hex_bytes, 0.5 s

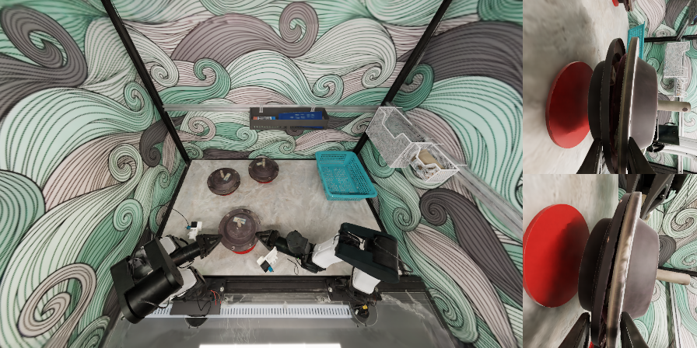R -7 707 241, -88 26 41, -25 -97 9, 26. L -182 702 230, 80 27 53, 26 -96 10, 23. Camera 795, 0 76 65, 100 0 0

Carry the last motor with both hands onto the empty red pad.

7D17A97B684E7E582DFFF8B88317CB80386887CFFF
